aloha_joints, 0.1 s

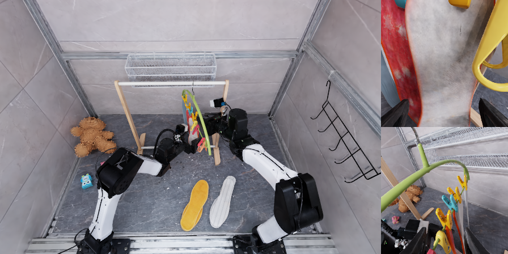R joints 18 88 63 15 -26 8, 441 -95 305, 72 67 -17, 63 -74 -23, 47. L joints -35 126 64 59 8 -8, 465 -55 149, 72 -69 -4, -68 -72 15, 86. Camera -130 -33 895, 66 -1 -75, -2 -100 0
[-0.618, 2.199, 1.118, 1.033, 0.139, -0.132, 0.94, 0.312, 1.544, 1.097, 0.257, -0.448, 0.147, 0.52]

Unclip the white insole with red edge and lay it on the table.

[-0.621, 2.202, 1.146, 1.022, 0.136, -0.146, 0.85, 0.312, 1.543, 1.095, 0.260, -0.448, 0.147, 0.53]
